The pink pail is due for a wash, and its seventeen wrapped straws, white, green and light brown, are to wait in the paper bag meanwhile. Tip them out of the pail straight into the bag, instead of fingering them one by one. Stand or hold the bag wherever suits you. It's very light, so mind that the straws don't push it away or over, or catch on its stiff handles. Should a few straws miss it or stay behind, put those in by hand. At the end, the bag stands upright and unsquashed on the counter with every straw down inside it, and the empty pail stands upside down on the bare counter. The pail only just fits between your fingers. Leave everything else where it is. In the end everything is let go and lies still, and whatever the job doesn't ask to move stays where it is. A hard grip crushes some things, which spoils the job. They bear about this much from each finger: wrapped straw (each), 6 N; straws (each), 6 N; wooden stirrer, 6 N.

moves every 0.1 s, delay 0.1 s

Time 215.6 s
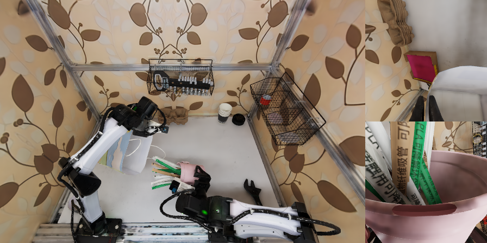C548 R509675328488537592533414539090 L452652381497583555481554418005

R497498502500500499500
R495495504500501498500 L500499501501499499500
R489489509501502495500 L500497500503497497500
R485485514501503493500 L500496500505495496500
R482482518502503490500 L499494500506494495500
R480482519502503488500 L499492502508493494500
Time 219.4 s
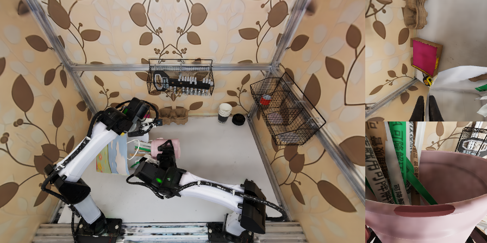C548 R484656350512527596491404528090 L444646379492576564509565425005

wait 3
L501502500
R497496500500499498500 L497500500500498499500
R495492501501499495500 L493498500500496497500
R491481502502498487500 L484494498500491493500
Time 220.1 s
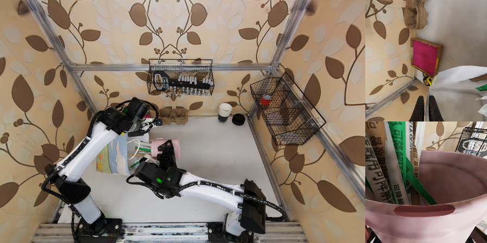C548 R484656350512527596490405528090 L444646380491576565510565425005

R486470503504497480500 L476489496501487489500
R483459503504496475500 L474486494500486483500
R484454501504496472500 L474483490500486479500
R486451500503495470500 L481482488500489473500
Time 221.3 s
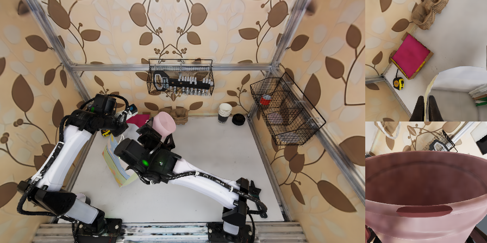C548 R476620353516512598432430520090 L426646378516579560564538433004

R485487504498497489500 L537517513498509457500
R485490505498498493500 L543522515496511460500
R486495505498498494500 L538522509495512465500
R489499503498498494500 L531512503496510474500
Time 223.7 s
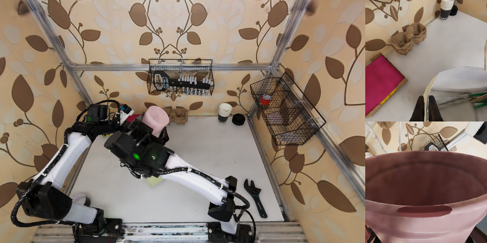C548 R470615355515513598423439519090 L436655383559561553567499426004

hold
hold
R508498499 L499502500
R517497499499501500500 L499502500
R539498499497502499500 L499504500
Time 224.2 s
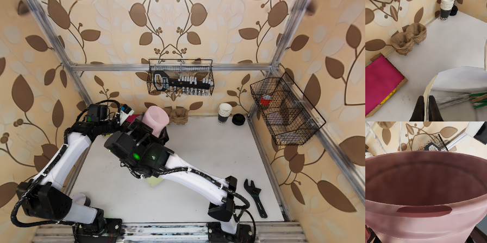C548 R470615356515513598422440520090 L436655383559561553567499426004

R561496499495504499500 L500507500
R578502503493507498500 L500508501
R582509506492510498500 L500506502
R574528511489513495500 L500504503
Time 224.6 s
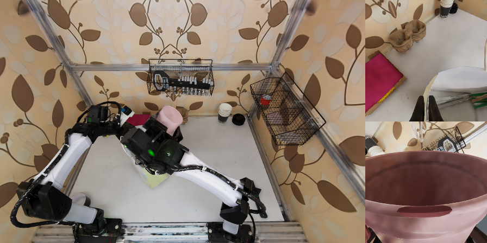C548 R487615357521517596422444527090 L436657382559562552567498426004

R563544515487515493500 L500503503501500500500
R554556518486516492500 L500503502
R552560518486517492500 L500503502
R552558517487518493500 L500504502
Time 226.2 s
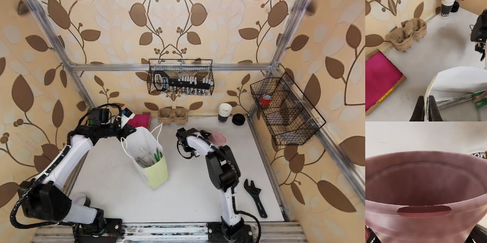C548 R544692382584537539460495591090 L436661383559561553568498426004

R509532499498504494500
R507520498498503494500
R506511498499502494500
R506504497498501494500
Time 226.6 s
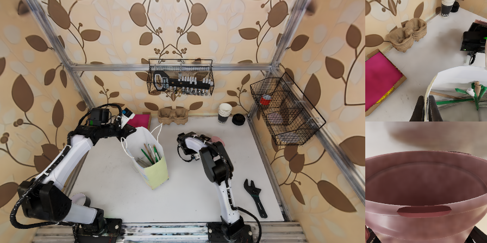C548 R544701383586536536463496593090 L436661383559561553568498426004

R506501496498500494500
R506500495497500495500
R506500495497500495500
R507500494497500495500
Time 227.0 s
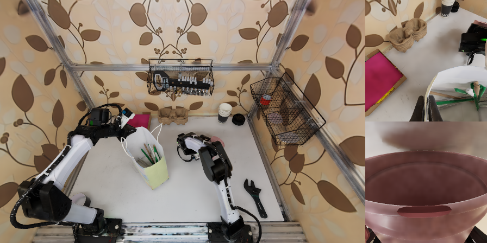C548 R544702384586535536463495593090 L436661383559561553568498426004

R507500494496500495500
R507500494496500495500
R506500494496500495500
R506500494496500495500
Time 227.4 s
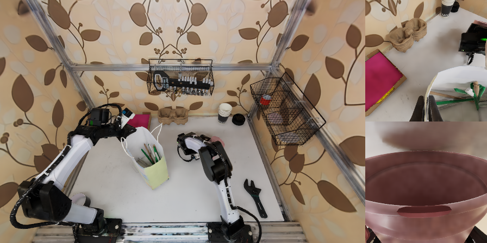C548 R545702384587535536464495593090 L436661383559561553568498426004

R504500495497500496500
R503500496498500497500
R501500498
hold
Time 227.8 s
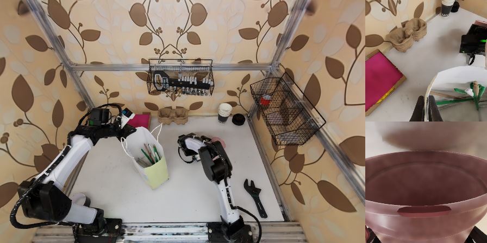C548 R546702382588533535463499593090 L436661383559561553568498426004

hold
hold
hold
R499500501500500501514 L500500500499500500522
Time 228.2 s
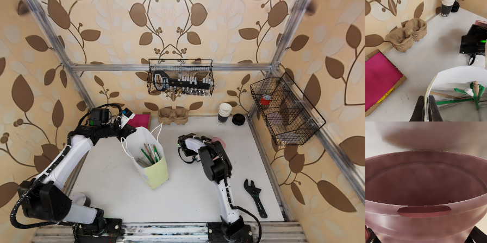C548 R546702382588532535463500593090 L436661383559561553568498426004

L500500500499500500522
R496498500 L499497499499500500513
R493498498 L498494497
R484493495499498503500 L494485495
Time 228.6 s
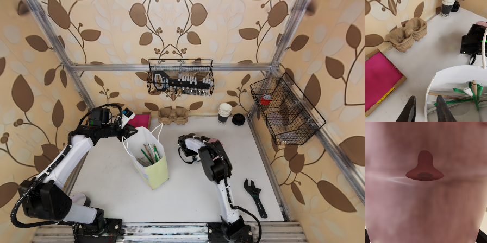C548 R546702382588531535464500593091 L436661383559562553568498426025

R476489493499496505500 L490476493500500499500
R468483490496493508500 L483468491
R466478488495491512500 L479467487501500498500
R468471488494489516500 L476469484501501497500
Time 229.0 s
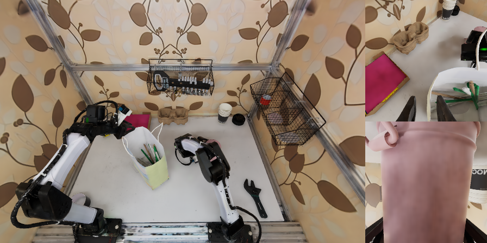C548 R540700380587532538459503591091 L432654383559560554568499427025

R471467488493487519500 L476470481501502497500
R475471490491485519500 L477469480501502496500
R476479492489483519500 L479467479502503496500
R479488495490485516500 L485474480502503496500
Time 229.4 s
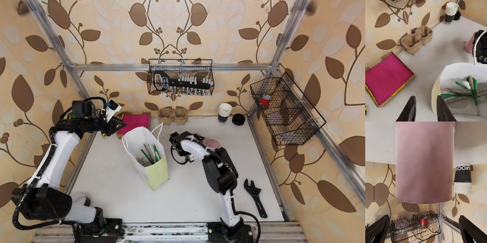C548 R533687377575547547447500585091 L423646382560557557569499428025

R480494497491486514500 L491481481501503497500
R483499499494490511500 L498488483500503498500
R486502499496493508500 L501490486500503498500
R488502500498495507500 L501489488
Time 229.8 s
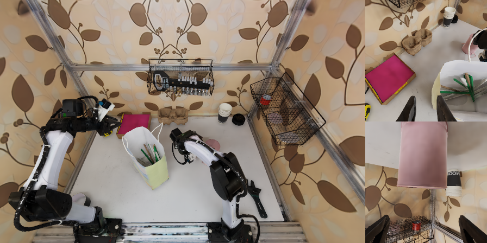C548 R531685376568554549440503580091 L420643380561556556568498427025

R489501500499496507500 L500490490
R489500499500497507500 L500490490
R490500499500497507500 L499490491
R492499499501498506500 L500491492
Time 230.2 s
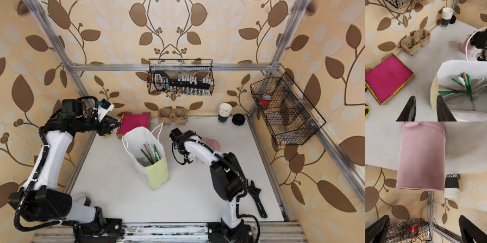C548 R530686376566556550438503579091 L420643379563555555567497426025

R495498500501499505500 L500493494
R497498501 L500498497
hold
L499502501
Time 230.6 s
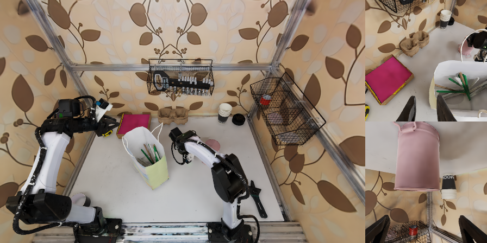C548 R528686376563559551437500578091 L420640377563554555567498426025

hold
hold
hold
hold
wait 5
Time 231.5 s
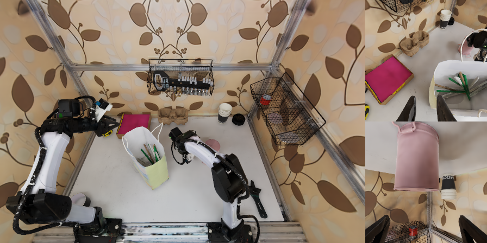C548 R528686376562559551437499578091 L420640377563554555567497426025

hold
hold
hold
hold
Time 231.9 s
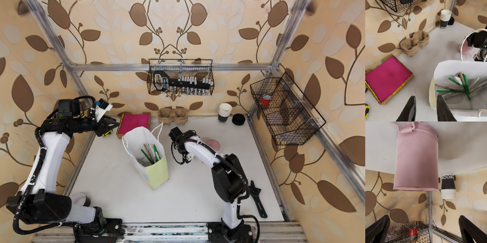C548 R528685376562559551437499578091 L420641377563554555567497426025

hold
hold
hold
hold
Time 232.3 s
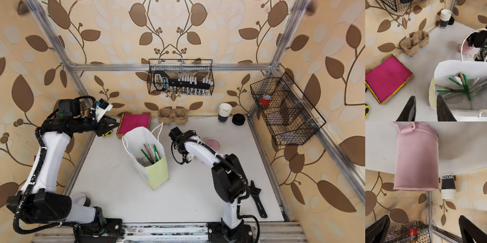C548 R528685376562559551437499578091 L420641377563554555567497426025

hold
hold
hold
hold
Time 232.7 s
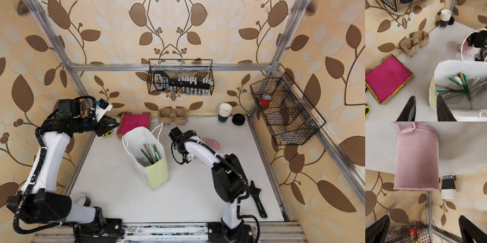C548 R528685376562559551437499578091 L420641377563554555567497426025

done
